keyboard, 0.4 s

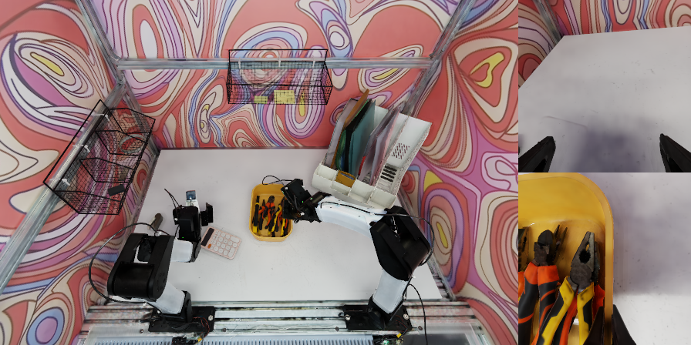R 118 826 473, -13 88 46, 98 17 -4, 6. L -261 815 491, -21 39 89, 98 13 17, 91. Camera 885, -1 78 63, 100 1 0

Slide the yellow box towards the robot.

R> d8 r1 s42 e3 x6
